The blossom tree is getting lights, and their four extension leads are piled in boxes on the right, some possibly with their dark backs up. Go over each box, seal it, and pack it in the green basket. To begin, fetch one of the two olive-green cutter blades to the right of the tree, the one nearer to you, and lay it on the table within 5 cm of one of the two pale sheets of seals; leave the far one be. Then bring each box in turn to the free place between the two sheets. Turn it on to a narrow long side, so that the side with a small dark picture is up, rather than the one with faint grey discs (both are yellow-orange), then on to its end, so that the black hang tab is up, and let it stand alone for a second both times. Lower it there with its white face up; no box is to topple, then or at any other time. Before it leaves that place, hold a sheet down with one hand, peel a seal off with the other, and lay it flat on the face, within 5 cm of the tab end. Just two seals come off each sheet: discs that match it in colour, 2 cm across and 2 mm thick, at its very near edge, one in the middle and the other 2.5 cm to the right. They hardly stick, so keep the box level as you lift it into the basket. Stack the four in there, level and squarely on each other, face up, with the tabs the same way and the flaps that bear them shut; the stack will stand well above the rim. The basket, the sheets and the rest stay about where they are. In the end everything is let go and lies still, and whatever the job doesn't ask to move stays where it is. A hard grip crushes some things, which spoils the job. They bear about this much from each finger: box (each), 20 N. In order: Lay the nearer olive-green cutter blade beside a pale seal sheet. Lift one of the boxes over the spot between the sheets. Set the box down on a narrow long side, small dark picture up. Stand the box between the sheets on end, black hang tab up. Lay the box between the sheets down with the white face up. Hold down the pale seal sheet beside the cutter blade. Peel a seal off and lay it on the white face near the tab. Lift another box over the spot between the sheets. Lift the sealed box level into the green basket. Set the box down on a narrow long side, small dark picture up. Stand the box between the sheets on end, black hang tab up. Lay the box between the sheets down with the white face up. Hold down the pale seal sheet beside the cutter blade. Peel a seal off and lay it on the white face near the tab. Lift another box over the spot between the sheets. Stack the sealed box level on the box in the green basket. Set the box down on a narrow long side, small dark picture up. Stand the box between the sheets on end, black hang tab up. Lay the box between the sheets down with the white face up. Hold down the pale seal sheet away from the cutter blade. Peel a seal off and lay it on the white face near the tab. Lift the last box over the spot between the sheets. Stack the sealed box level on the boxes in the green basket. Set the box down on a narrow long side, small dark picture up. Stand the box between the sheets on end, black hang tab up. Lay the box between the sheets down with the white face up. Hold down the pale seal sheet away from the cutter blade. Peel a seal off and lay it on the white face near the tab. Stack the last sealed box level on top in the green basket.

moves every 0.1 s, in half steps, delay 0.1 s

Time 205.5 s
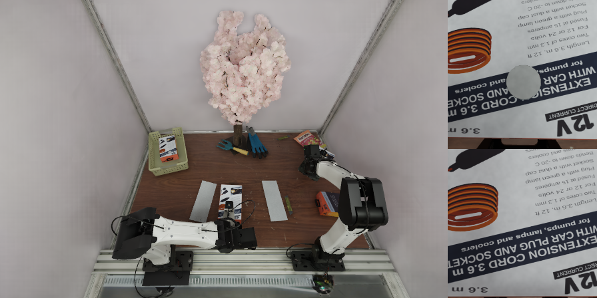C550 R608702380536584541573503432039 L502699314508583555600496492039

R403428501523490524500 L430436563499498511500
R415444497518492523500 L444444552497502511500
R420454495516492524500 L454458545495504510500
R420452493518492523500 L456464544494504508500
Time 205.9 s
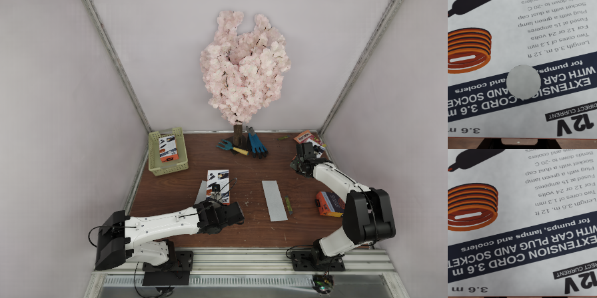C550 R593691381525581553577517438039 L490687326502582558600498499039

R418452489519492525500 L455474549493504504500
R417458483518490528500 L458482550492504503500
R417464479516490528500 L461490553494504500500
R417466477516488528500 L466492556495506497500
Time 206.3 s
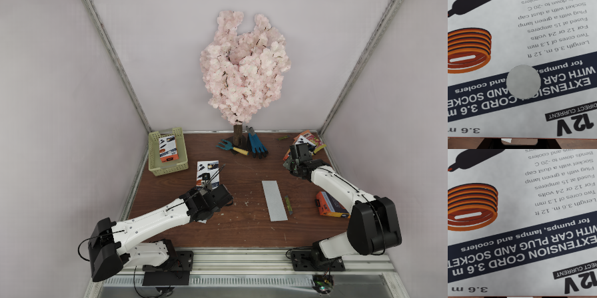C550 R581685379514578561578529445039 L479682335496582557600502505039

R417462477516488530500 L471492560496506495500
R417458477516488530500 L473492564497508492500
R418456477517488532500 L475494565497508492500
R417456473517486532500 L477490569499508492500
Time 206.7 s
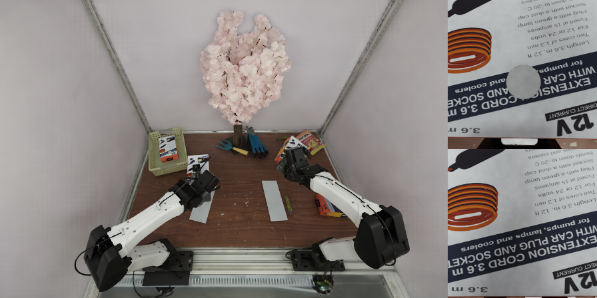C550 R568681374502576566578540452039 L469681344491583555599504510039

R420458468515486533500 L480488572501508491500
R421456465513486534500 L482486578503508489500
R423454464512486536500 L481488582503508489500
R424454462512484536500 L482488584503508489500
